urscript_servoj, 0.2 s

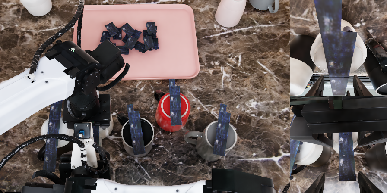R joints 86 118 90 -52 43 80, 139 111 103, 69 9 -72, 7 -100 -6, 56. L joints -40 100 76 -73 7 -43, 205 107 101, -17 -2 -99, 7 -100 1, 47. Camera 5 -9 787, 38 -1 -93, 1 -100 2
servoj([1.5085, 2.0578, 1.5747, -0.9114, 0.7548, 1.3923]) # right
rq_move(104) # right
servoj([-0.7003, 1.7434, 1.3252, -1.2765, 0.1230, -0.7569]) # left
rq_move(128) # left

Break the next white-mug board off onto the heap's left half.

servoj([1.4995, 2.0720, 1.5665, -0.9266, 0.7978, 1.3734]) # right
rq_move(101) # right
rq_move(125) # left
